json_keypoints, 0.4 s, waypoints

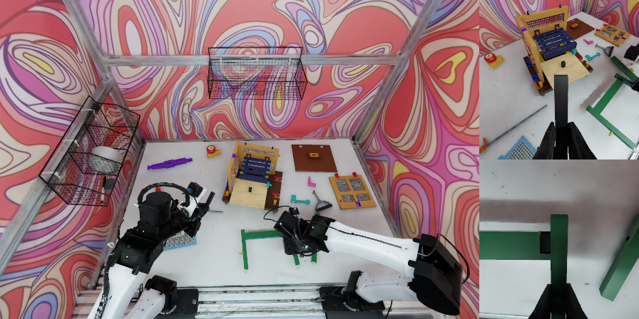R 161 -129 73, 24 2 -97, 6 -100 -1, 14. L 216 172 258, 65 -56 -52, -65 -76 1, 12. Camera -119 63 905, 63 -1 -77, -2 -100 -1
{"right": {"points": [132.1, -131.8, 189.1, 159.5, -112.4, 72.7, 161.7, -146.1, 72.5]}, "left": {"points": [138.6, 238.7, 320.2, 206.3, 159.9, 258.2, 226.7, 184.1, 257.8]}}

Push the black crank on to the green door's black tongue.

{"right": {"points": [139.0, -128.9, 221.3, 155.5, -99.3, 105.8, 167.5, -115.3, 105.1]}, "left": {"points": [138.6, 238.8, 320.1, 210.1, 164.4, 258.0, 223.0, 179.7, 257.8]}}
